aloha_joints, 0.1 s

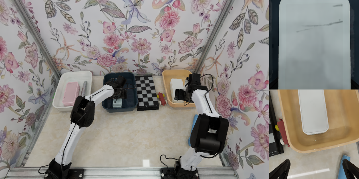R joints -11 97 78 -42 0 -1, 409 -384 154, 48 -9 -87, -19 -98 -1, 93. L joints -29 146 125 -46 -14 -31, 525 59 19, 44 4 -90, 8 -100 -1, 88. Camera -138 -58 888, 64 -1 -77, -1 -100 1
[-0.514, 2.551, 2.177, -0.809, -0.241, -0.549, 0.94, -0.191, 1.688, 1.361, -0.736, -0.001, -0.011, 1.00]

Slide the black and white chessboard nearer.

[-0.515, 2.552, 2.185, -0.811, -0.242, -0.545, 0.96, -0.191, 1.688, 1.361, -0.736, -0.001, -0.011, 1.00]
